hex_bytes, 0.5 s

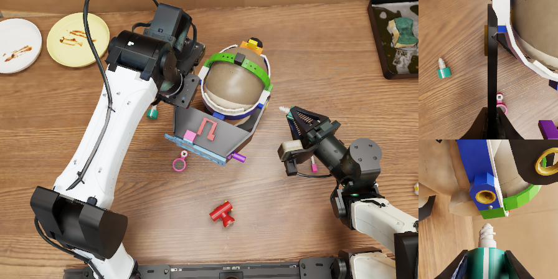R 169 728 309, -58 11 81, 11 -97 21, 27. L -81 663 333, 10 96 24, 90 1 -43, 5. Camera 888, -3 94 33, 100 3 0

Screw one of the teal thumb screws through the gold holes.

800800800800800800FFF80480281F7F57BF7E1FFF
